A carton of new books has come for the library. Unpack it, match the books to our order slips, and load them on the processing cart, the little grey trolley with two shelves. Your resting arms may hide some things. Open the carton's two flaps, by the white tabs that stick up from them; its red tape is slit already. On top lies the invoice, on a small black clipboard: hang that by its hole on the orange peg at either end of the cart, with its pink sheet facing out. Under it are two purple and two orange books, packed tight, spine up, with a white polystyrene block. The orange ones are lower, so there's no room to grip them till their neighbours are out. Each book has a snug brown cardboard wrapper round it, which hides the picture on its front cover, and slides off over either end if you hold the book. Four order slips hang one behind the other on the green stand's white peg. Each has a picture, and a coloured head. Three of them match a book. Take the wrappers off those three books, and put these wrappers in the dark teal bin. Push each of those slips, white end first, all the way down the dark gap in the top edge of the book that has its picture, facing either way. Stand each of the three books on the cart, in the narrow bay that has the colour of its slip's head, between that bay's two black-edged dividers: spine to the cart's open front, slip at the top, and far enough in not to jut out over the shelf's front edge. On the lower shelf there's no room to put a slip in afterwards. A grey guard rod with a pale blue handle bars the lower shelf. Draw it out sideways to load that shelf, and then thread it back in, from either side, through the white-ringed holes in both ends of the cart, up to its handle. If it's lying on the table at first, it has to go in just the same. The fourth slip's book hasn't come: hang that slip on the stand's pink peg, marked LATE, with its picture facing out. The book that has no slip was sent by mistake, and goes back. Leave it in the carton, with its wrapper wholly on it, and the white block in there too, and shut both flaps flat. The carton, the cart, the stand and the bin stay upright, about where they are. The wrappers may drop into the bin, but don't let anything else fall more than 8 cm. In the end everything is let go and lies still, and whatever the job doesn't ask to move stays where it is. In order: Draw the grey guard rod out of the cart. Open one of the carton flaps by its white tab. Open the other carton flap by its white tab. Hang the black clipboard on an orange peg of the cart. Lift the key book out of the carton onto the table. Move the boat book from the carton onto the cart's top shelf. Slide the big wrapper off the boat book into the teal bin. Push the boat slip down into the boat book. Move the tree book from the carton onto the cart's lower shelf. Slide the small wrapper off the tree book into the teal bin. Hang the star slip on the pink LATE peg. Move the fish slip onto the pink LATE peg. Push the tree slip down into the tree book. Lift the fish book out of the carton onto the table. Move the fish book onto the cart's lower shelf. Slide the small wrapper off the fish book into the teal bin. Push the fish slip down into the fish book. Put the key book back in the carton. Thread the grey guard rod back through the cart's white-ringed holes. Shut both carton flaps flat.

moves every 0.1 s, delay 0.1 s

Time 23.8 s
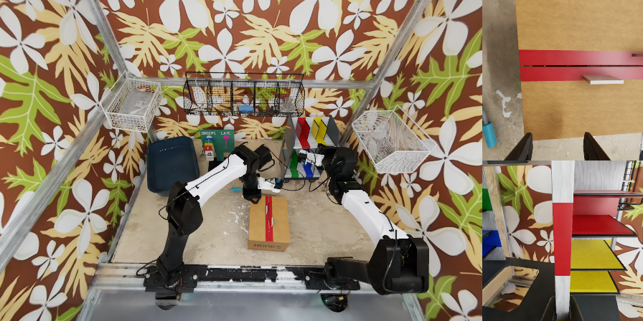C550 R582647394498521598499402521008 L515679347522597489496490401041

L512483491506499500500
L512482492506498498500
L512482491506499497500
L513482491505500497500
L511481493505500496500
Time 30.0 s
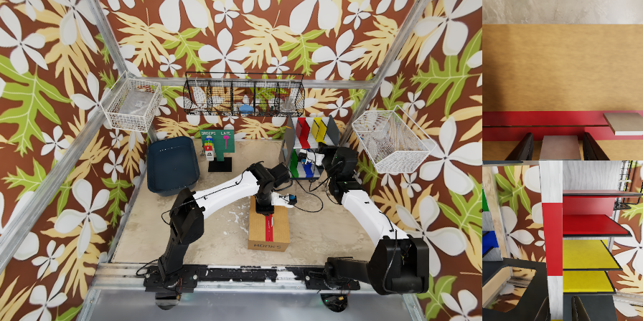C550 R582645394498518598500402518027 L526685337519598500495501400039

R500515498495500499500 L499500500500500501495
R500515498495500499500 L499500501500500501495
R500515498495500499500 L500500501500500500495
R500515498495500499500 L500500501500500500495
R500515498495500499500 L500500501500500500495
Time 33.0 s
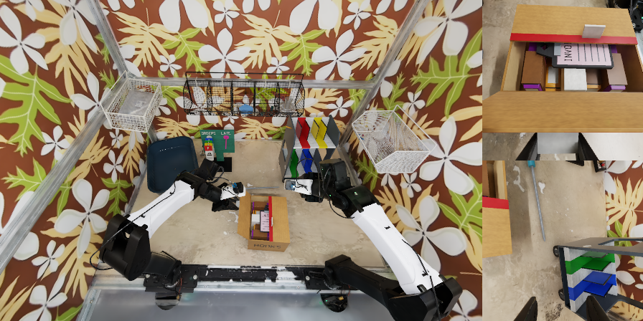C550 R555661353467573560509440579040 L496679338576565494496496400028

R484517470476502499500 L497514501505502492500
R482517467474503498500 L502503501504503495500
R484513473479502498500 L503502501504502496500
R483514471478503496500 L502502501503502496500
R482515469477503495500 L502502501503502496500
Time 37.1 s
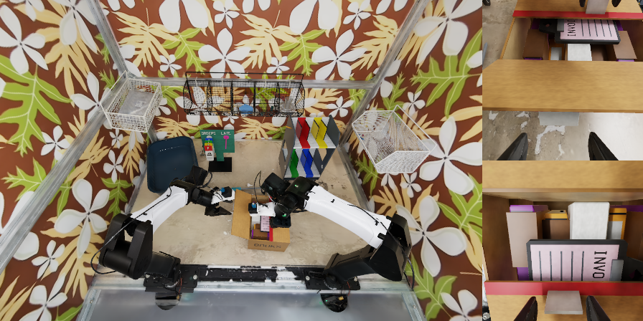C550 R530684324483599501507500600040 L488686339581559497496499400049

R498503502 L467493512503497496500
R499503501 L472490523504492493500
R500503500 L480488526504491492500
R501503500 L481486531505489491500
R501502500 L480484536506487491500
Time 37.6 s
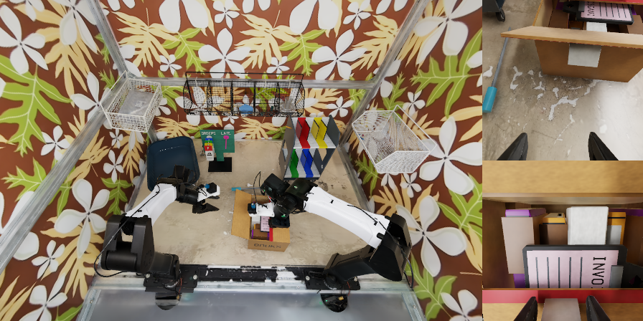C550 R530685325482598502507500600040 L475686345582557506507500400049

L479484538506486491500
L477484540506486490500
R501498500 L476484541506486489500
L476483540506486490500
L476482541507487489500
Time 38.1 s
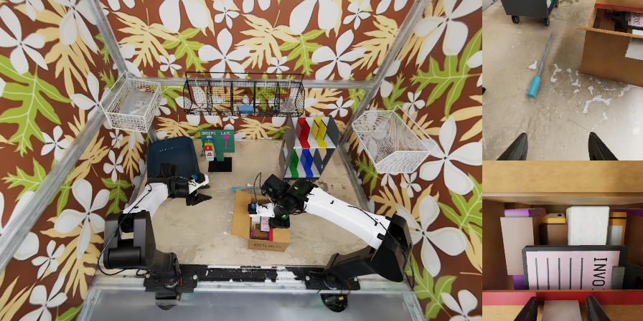C550 R530685324481598502507499600040 L466683357583549526527504404049

L475481542507487489500
L473482543507487489500
L471481544508487489500
L470479544509487489500
L469479545509488489500
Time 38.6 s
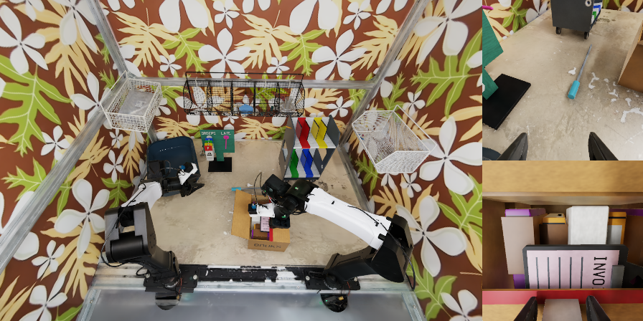C550 R530685324481598502508499600040 L455680371582538544546504411049

L478482534508491492500
L477483534508492492500
L475481536508492492500
L470483538508491492500
L475484532507492494500
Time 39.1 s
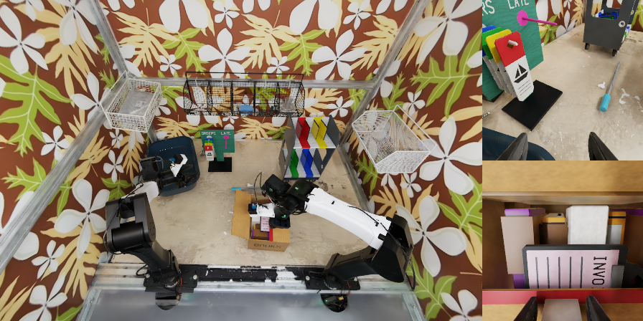C550 R530685324481598503508499600040 L447677382579528555557502418049

L479482528508494495500
L482482526508495496500
L481485525507495497500
L482488523506496498500
L484488520506496498500
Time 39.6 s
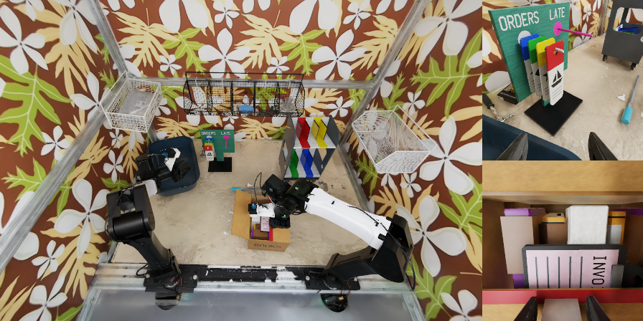C550 R530685325481598503508499600040 L440675391575520563565499424049

L486489517506497499500
L487490515505497499500
L487491515505497499500
L487491515505497500500
L488492514505497500500
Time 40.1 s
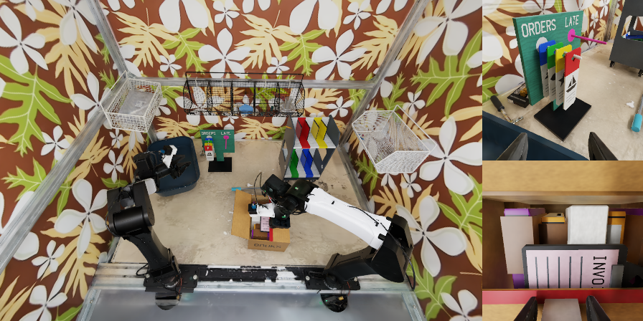C550 R530685325481598503508499600040 L437674395574516566567497426049

L489492512505498500500
L491493510505498501500
L492494509505498501500
L493494508504499502500
L493495507504499502500
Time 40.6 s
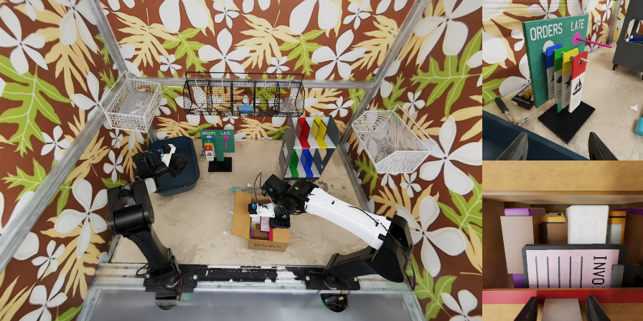C550 R530685324481598503508499600040 L436673397573515567568497426049

L493496507504499502500
L494497505503499501500
L496498503
L498498502
L500498502
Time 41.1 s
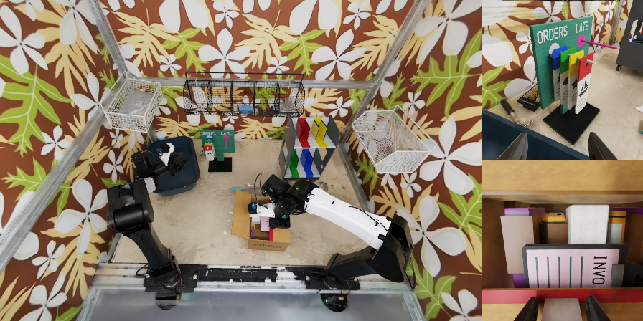C550 R530685324481598503508499600040 L434673398572514568568500427049

L500499501
hold
hold
hold
R500500500500500500495
R500500500500500500495
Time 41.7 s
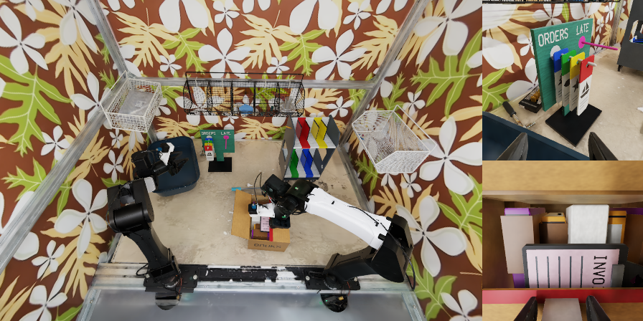C550 R530685324481598503508499600039 L434672399572513568568501427049

R500500500500500500495
R500500500500500500495
R500500500500500500495
R500500500500500500495
R500500500500500500495
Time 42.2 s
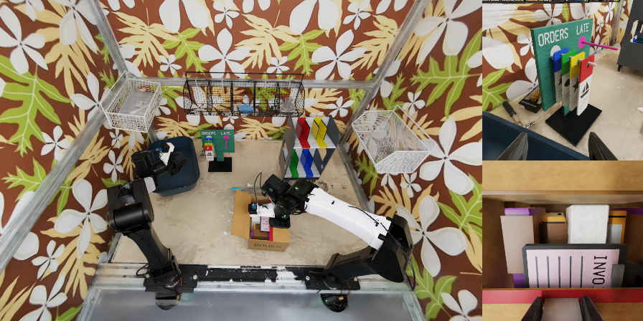C550 R530685324481598503508499600030 L434672399572513568568501427049

R500500500500500499495
R500500500500500500495
R500500500500500500495
R500500500500500500495
R505488498499499505509
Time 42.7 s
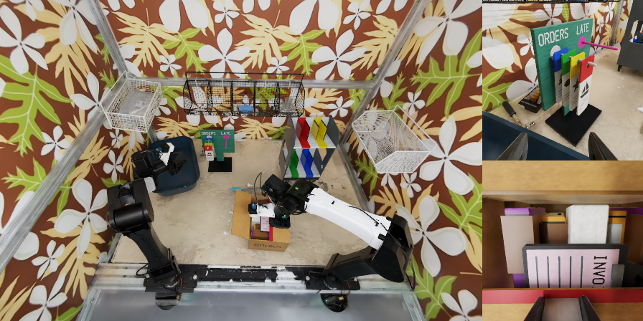C550 R530685324481598503508499600028 L434672399572513568568501427049

R511476496499499510500
R520467494499498515500
R528462493500497518500
R534471492501496517500
R536481492501495516500
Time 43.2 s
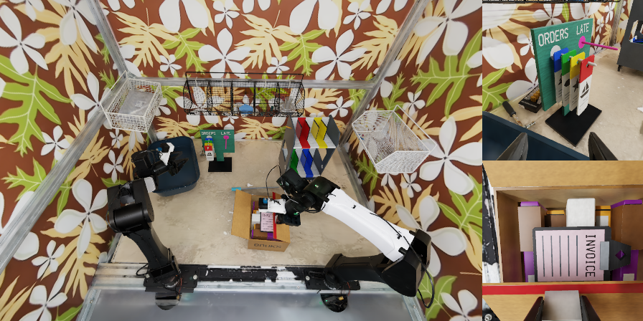C550 R536676324466594503509500600028 L434672399572513568568501427049

R537492493501494516500
R538498493502494515500
R535507494503494514500
R529512495503493512500
R522513496503493510500
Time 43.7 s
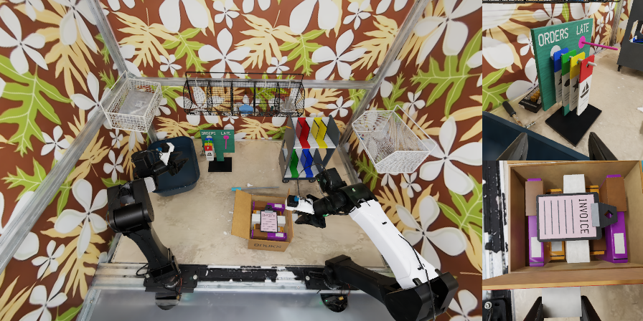C550 R551673323449586505512501599028 L434672399572513568568501427049

R514513497503493509500
R509512498503494507500
R506511498503495506500
R504509498502496506500
R504509499502497505500
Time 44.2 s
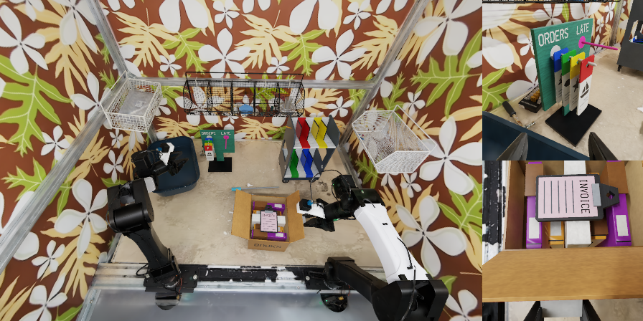C550 R559678322441580506510500600028 L434672399572513568568501427049

R503508498501497505500
R503508498500498505500
R503508498500498505500
R501506498500498504500
R500504498500498503500
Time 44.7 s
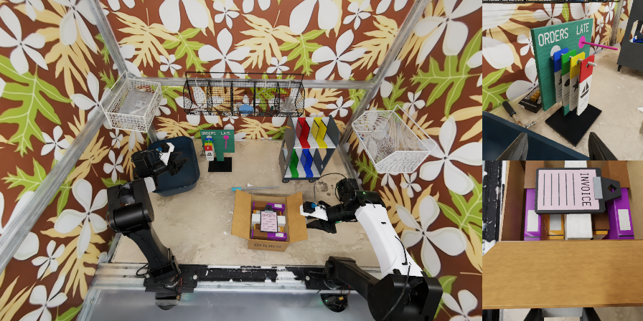C550 R561681322437578506509499600028 L434672399572513568568501427049

R499501499
R499501498
R498501498
R498500498
R498500498
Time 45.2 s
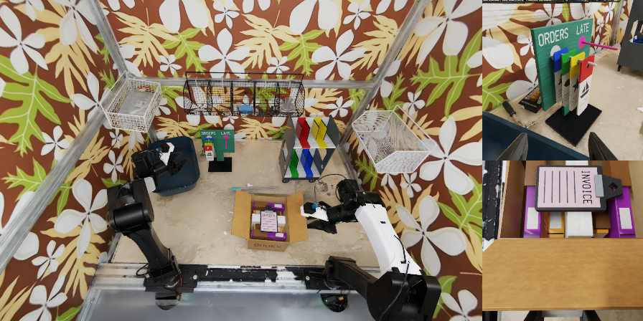C550 R561682322437577506508499600028 L434672399572513568568501427049

R498500498
R498499498
R498499499
R498499499
R498499499
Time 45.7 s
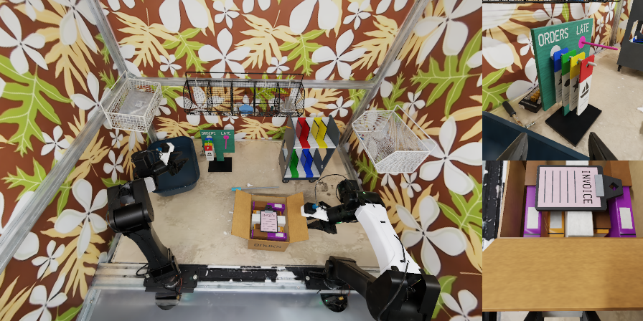C550 R561682322436577506508499600028 L434672399572513568568501427049

R498499499
R499499499
R498499499499500501516
R498499499499500501516
R500499500500500500510
hold
R502500502
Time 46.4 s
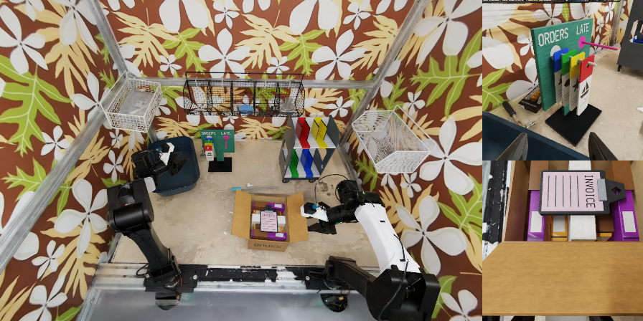C550 R561682322435576504507500600043 L434672399572513568568501427049

R502500502
R509489499500501498500
R516478497498501498500
R505464501500502497500
R490457505501501495500
R476477502502499495500
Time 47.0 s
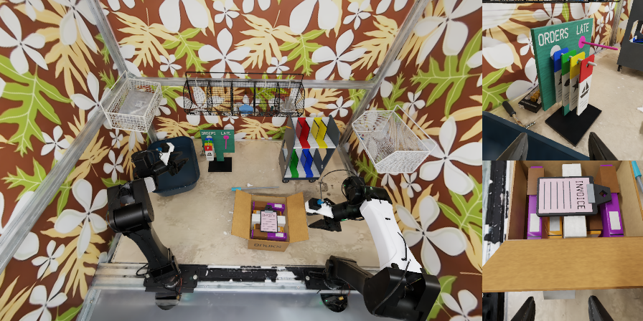C550 R562674323435576506509500600043 L434672399572513568568501427049

R473499503501501496500
R489520503500504496500
R504529506501504497500
R516531510503505497500
R520530510505503497500
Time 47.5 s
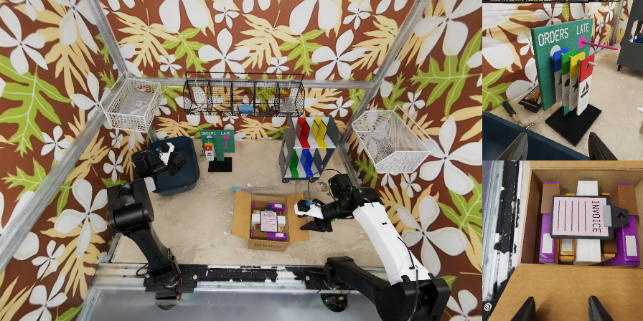C550 R554675320436577501504502600043 L434672399572513568568501427049

R516526508505501497500
R512524506505499497500
R508505504504499497500
R506487504503499497500
R505473506504500498500
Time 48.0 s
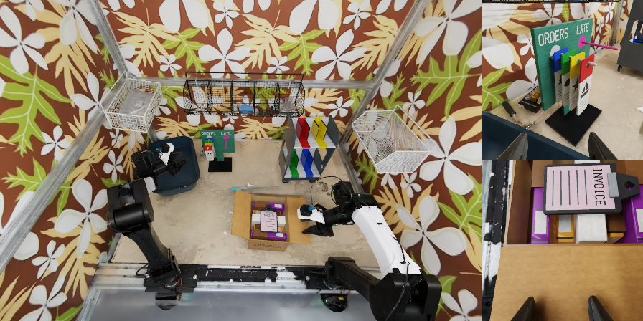C550 R559684320437577502508504600043 L434672399572513568568501427049

R505465507504500498500
R505477504502500498500
R504488501
R503497499
R503498500
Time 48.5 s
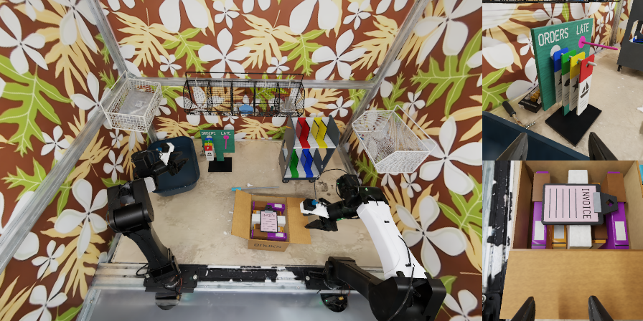C550 R559675322437577504507500600043 L434672399572513568568501427049

R503498502
R503498503
R503498503502501498500
R503499503
R502500502
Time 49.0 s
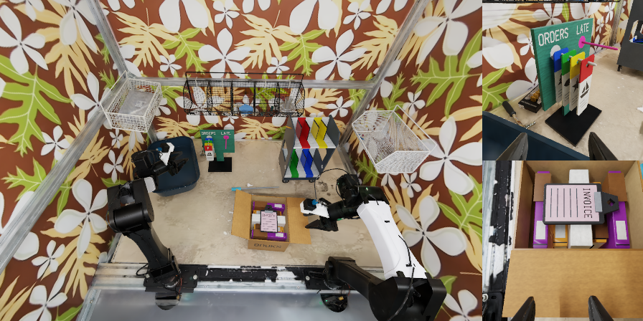C550 R560674321437578504507500600043 L434672399572513568568501427049

R502500501
hold
hold
hold
hold
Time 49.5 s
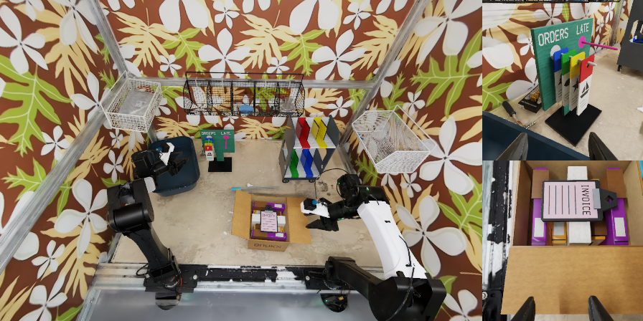C550 R560675322438579505508500600043 L434672399572513568568501427049

R505499507499508497500 L508499493492500497507
R511500514497516495500 L516498486484501494507
R515499521497523494500 L524493479477501492507
R517498524496527494500 L529485475475501492500
R516497526497529495500 L531482472474500493505
R515495527498530496500 L530483472472500494500
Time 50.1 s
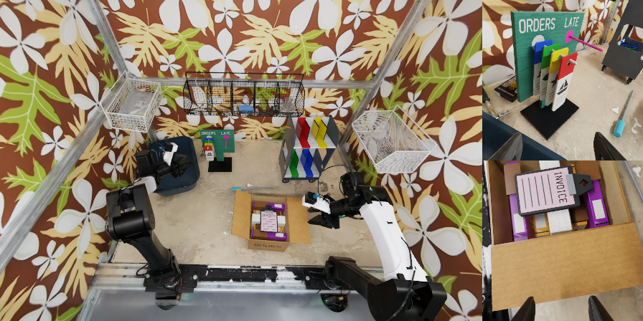C550 R564674326445582513527503596043 L441672393575522562566479428059

R513494528499531498500 L529483473471499495505
R512493529499532500500 L529481472471499497500
R510491530500532501500 L529481470470498499505
R509490530501531502500 L529482468470498500500
R507488530503531504500 L529483466469497502506
